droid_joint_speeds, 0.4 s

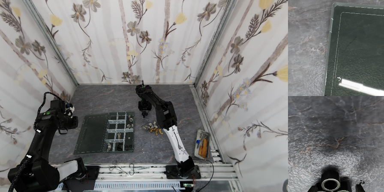R joints 27 143 128 -76 1 28, 425 -84 29, -1 -3 -100, -2 -100 3, 40. L joints 16 67 59 -64 3 5, 238 365 162, 32 5 -95, 16 -99 0, 20. Camera -130 -74 887, 64 0 -77, -1 -100 0

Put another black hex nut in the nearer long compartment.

[0.00, 0.00, -0.12, 0.12, 0.00, 0.00, 0.57, 0.00, 0.00, 0.00, 0.00, 0.00, 0.00, 0.79]
